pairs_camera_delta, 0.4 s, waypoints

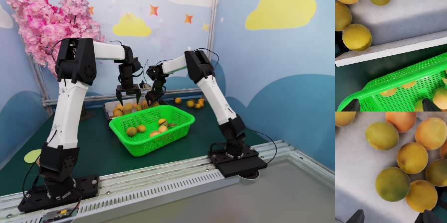R -99 -60 979, -30 67 68, 49 -51 71, 65. L -195 -45 783, -2 85 52, 96 -12 24, 72. Camera 432, 0 -91 -40

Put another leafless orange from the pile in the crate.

R: position x=+152 y=-63 z=+45 rotation rx=+1.7 ry=+6.9 rz=-14.9 grip=-1 | L: position x=+144 y=+51 z=-59 rotation rx=+3.7 ry=+11.7 rz=+15.9 grip=+1
